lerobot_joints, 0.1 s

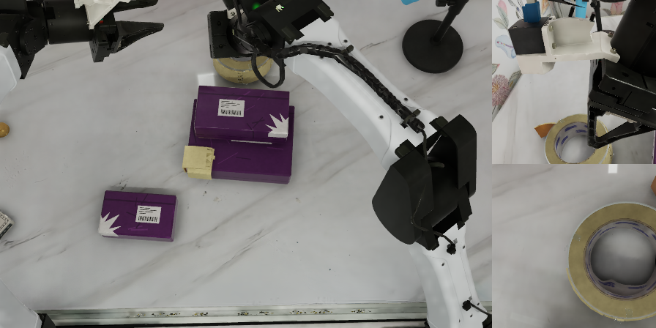R joints 35 131 127 -52 4 27, 478 15 150, 49 26 -83, 18 -96 -19, 53. L joints -4 107 88 -23 62 52, 455 127 244, 30 -90 -32, -94 -23 -25, 35. Camera -1 5 851, 35 -1 -94, -2 -100 0
{"right_j1.pos": 35.5, "right_j2.pos": 130.9, "right_j3.pos": 126.8, "right_j4.pos": -52.3, "right_j5.pos": 4.4, "right_j6.pos": 26.9, "right_grip.pos": 56, "left_j1.pos": -3.6, "left_j2.pos": 106.6, "left_j3.pos": 88.4, "left_j4.pos": -22.8, "left_j5.pos": 62.0, "left_j6.pos": 52.2, "left_grip.pos": 37}

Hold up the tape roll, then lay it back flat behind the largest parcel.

{"right_j1.pos": 37.2, "right_j2.pos": 134.9, "right_j3.pos": 130.8, "right_j4.pos": -51.4, "right_j5.pos": 10.2, "right_j6.pos": 22.5, "right_grip.pos": 57, "left_j1.pos": -3.5, "left_j2.pos": 105.3, "left_j3.pos": 87.2, "left_j4.pos": -20.9, "left_j5.pos": 62.0, "left_j6.pos": 51.0, "left_grip.pos": 36}
